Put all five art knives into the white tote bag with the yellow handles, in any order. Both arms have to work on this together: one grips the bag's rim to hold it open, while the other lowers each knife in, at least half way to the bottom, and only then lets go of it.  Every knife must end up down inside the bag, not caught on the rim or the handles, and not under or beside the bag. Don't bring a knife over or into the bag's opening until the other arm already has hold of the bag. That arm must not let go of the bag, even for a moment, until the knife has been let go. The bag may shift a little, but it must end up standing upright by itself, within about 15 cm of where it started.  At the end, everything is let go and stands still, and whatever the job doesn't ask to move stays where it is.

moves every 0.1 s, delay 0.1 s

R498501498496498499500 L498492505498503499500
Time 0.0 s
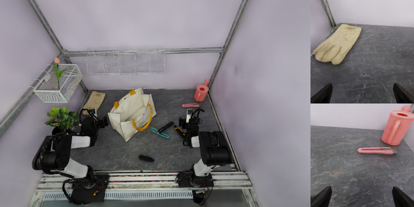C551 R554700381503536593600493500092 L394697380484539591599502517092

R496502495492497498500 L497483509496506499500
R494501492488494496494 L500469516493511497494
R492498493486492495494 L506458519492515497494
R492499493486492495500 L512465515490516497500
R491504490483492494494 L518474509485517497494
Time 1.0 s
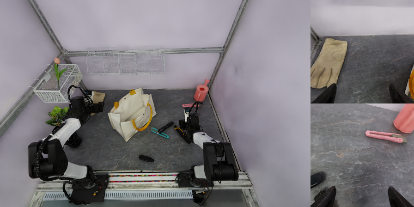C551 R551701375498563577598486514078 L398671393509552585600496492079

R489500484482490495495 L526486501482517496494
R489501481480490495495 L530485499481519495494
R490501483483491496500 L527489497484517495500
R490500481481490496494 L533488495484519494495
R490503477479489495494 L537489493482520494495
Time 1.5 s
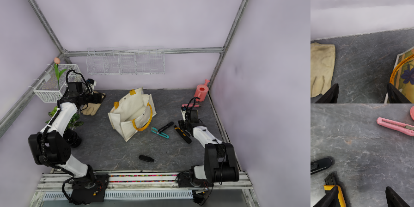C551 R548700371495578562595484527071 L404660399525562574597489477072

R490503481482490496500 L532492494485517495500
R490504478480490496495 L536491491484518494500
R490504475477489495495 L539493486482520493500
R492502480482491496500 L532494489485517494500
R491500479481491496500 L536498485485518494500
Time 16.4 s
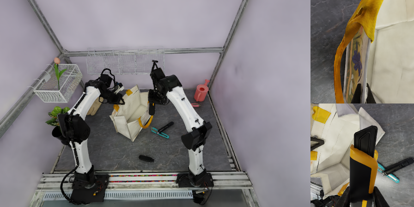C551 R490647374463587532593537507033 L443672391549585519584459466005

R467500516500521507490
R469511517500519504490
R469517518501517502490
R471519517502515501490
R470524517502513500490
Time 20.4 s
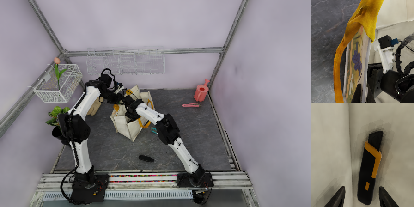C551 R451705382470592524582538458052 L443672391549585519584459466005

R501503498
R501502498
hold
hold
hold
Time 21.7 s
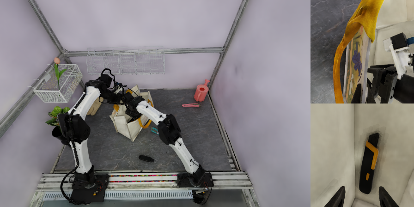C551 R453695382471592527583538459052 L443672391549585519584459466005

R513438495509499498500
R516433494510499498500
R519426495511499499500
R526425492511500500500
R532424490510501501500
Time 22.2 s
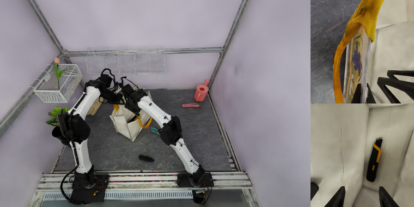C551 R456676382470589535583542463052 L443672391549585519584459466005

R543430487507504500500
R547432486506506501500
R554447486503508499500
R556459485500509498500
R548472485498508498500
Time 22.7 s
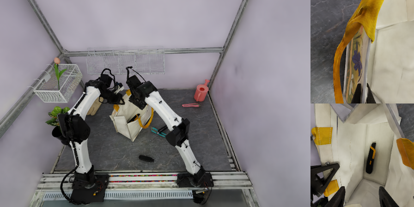C551 R469656379471587540581545462052 L443672391549585519584459466005

R545487485496509497500
R545499485493509497500
R545502484493509497500
R543502487493510498500
R539505486493509499500
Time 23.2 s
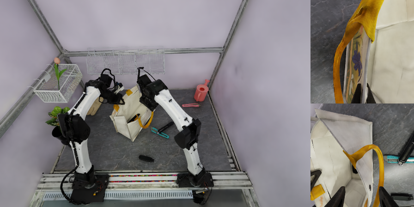C551 R486658375481592533579534449052 L443672391549585519584459466005

R533506487494508500500
R528514489493508499506
R524517492494508500506
R520518494495507500500
R519520495495507500500
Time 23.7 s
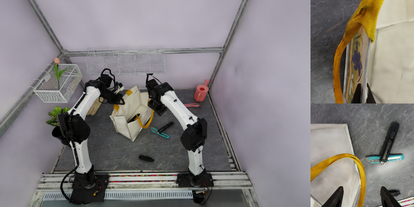C551 R499669371490597521574521437057 L443672391549585519584459466005

R518520497496508500500
R517521497496508500500
R517523497496508499500
R517524497495508499500
R516524497495508499500
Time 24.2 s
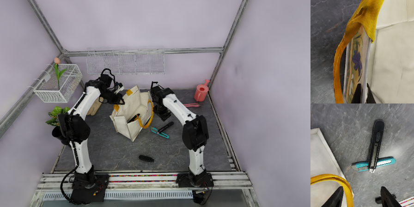C551 R506684369496599510569510428057 L443672391549585519584459466005

R512517498497506500500
R510517498497505499500
R508516499497504499500
R508516498496504499500
R508516498496504499500
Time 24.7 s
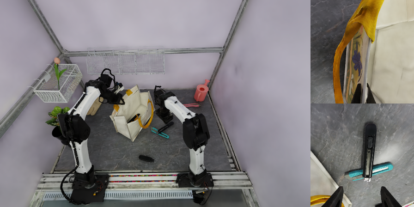C551 R510692369498600505565505424057 L443672391549585519584459466005

R507513497497504499500
R506510497497503499500
R505508498497503499500
R505508498497503499500
R506508497497503499500
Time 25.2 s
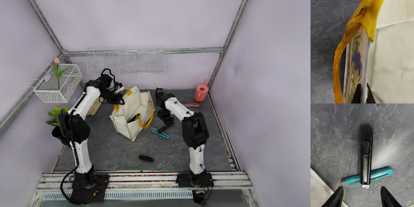C551 R512697369499600502562502422057 L443672391549585519584459466005

R506508496497503498500
R505505496498502499500
R504503497
R504501497
R503499498
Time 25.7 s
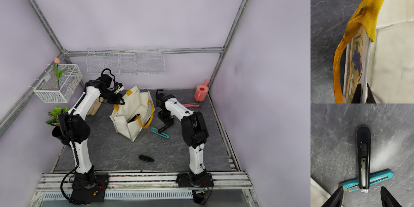C551 R513700368499600500561501421057 L443672391549585519584459466005

R503499497
R503499497
R503499497
R503499497
R502499496
R502499497
R501499497
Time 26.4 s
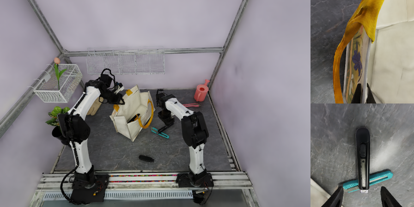C551 R513700368499600500560500420057 L443672391549585519584459466005

R501499498
hold
hold
R500498501
R500498501
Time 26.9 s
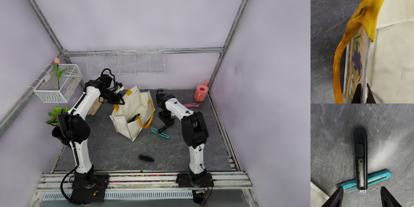C551 R514700368500600499560499420057 L443672391549585519584459466005

R500498501
R500498501
R500498501
R500498501
R500498501
R500498501
R500498501
R499498501
R500498501
R502507503500499500500
R505516506500498500500
R506531506
R505544506500497500500
R501541506500497500500
R498536507501497500500
R496532508501497500500
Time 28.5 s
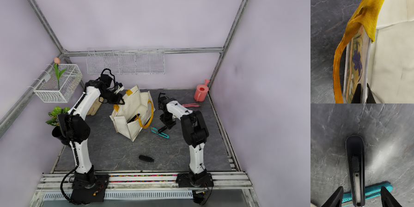C551 R516709368500600498561498421057 L443672391549585519584459466005

R497525505
R498520504
R498515502
R499513501
R499513500
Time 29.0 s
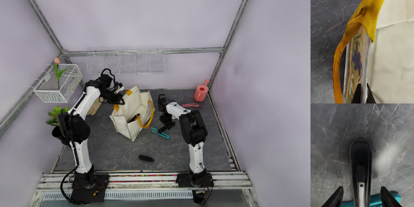C551 R516713370500600500562501421057 L443672391549585519584459466005

R499513499
R500512499499499499460
R500508499499499500460
R499503500500500500461
R499501500500500500474
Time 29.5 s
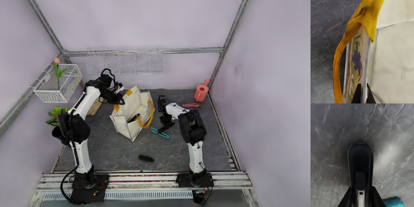C551 R516716369500600499562499422027 L443672391549585519584459466005

R499501500500500500474
R500501500500500500474
R500493500
R500484500
R500469500
R500453501
R499441501
R501435498
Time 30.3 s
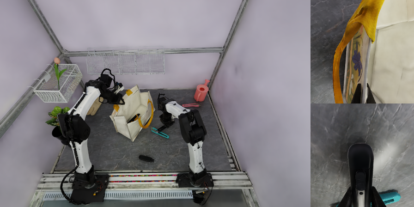C551 R515711371500600498562499422027 L443672391549585519584459466005

R503449494
R504463492
R505476490
R504481493
R502481496
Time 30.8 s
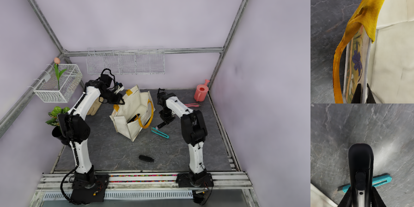C551 R515701370501600497562498422027 L443672391549585519584459466005

R501481498
R501482499503500501490
R501486501503500501490
R501493501
hold
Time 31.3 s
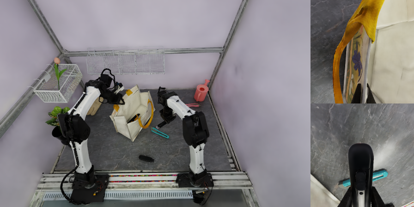C551 R516696370500600499562499422027 L443672391549585519584459466005

R500503501
R499503501
R499503501
R499503501
R500503501
R500503501
R500503501
R499503501
R499503501
R500503501
R500503501
R500502500
R500502500
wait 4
R496488500502499501490
R491476501504497503490
R484454502508495506490
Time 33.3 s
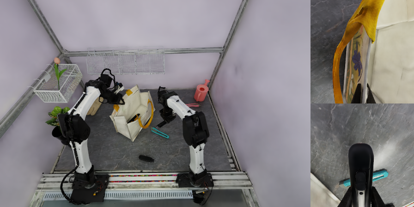C551 R515695370500600500563500422027 L443672391549585519584459466005

R478436502511493508490
R473424499513491510490
R472418495514490512490
R474421492514490512490
R474426491513490511490
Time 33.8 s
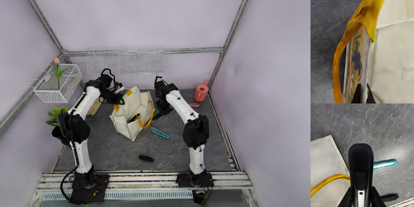C551 R507674375490598516568519429027 L443672391549585519584459466005

R471434494513491510490
R468440496514491510490
R464459502513492507490
R461477507511494503490
R466489509509496501490
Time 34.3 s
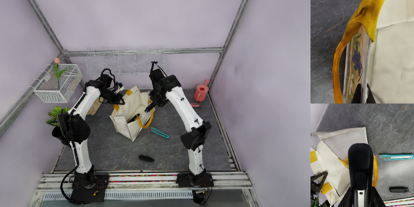C551 R495649375475591534572541443027 L443672391549585519584459466005

R465497511509497498490
R465498511511498497490
R466497512512499498490
R465503511511498497490
R464507514512498497490
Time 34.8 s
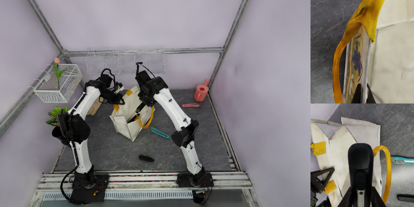C551 R480651377477589540578542453027 L443672391549585519584459466005

R467505515512499498490
R467512514510498498490
R468515515509497498490
R472513515508497499490
R473519514506496500490
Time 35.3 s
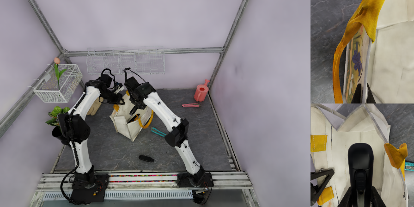C551 R469659380482587545583539459027 L443672391549585519584459466005

R474523512504495501490
R477520510503496502490
R476525508501496503490
R475531505499496505490
R478528502498496505490
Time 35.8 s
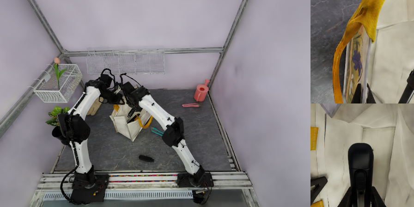C551 R463670383482588545585536463027 L443672391549585519584459466005

R477530501496496507490
R475527501496496509490
R477524501496497509490
R478532500494497509490
R479535500493498509490
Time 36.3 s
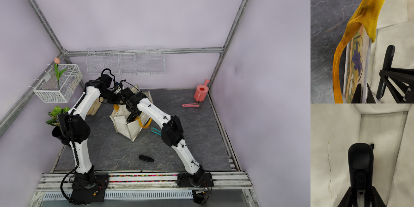C551 R458684382479590538586535463027 L443672391549585519584459466005

R482529501494499509490
R483528502494499508490
R485524502495500508490
R487522503495500508490
R491521503495501507490
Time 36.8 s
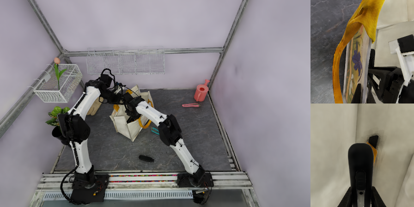C551 R454696381474592529585536462027 L443672391549585519584459466005

R492515504496501506490
R493512504497501505490
R493509504497501505490
R493508503498501505490
R494508504498501505490
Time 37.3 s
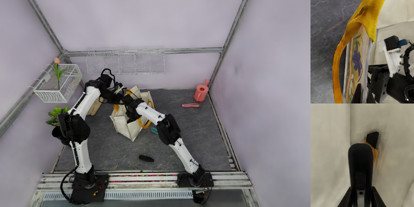C551 R453702381472593525585536460027 L443672391549585519584459466005

R494507504498501505490
R495510504497501505490
R496510503497501504490
R496507502498501504520
R496503502499501504520
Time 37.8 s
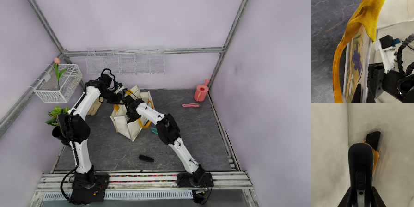C551 R452705381471593523584536460027 L443672391549585519584459466005

R496501502499501503518
R497500502499501503500
R497500501499501503500
R497500502
R498501502
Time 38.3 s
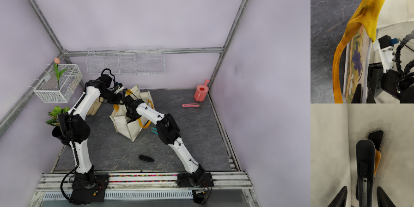C551 R451705382469592522583538459045 L443672391549585519584459466005

hold
hold
hold
hold
hold
